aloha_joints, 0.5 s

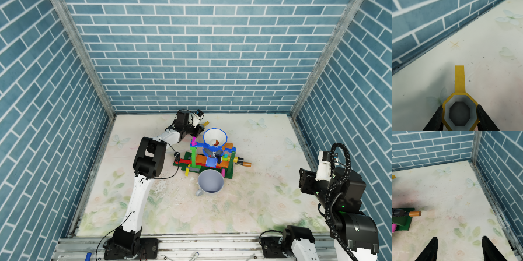R joints -9 28 54 -57 2 1, 187 -343 291, 83 -17 -52, -20 -98 0, 52. L joints -19 146 110 0 23 15, 599 24 53, 57 -62 -54, -73 -69 1, 40. Camera -126 62 903, 64 -1 -77, -1 -100 1
[-0.337, 2.546, 1.924, 0.000, 0.404, 0.263, 0.42, -0.164, 0.496, 0.943, -0.995, 0.036, 0.014, 0.55]

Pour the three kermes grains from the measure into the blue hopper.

[-0.337, 2.552, 1.900, 0.055, 0.432, 0.277, 0.27, -0.164, 0.496, 0.943, -0.995, 0.036, 0.014, 0.55]
